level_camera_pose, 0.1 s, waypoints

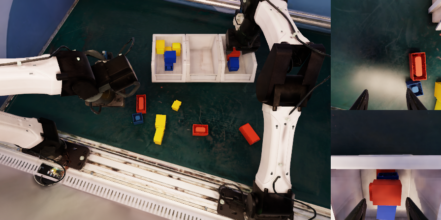R 252 636 548, -1 98 18, 100 2 -1, 53. L -164 595 336, 1 92 40, 100 0 -2, 52. Camera 699, -1 90 44, 100 1 0
R563659387499598518600502499053 L459649334501592540600500498052

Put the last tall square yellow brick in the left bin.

R563657387498598517600502499052 L476650330503589546600498498052
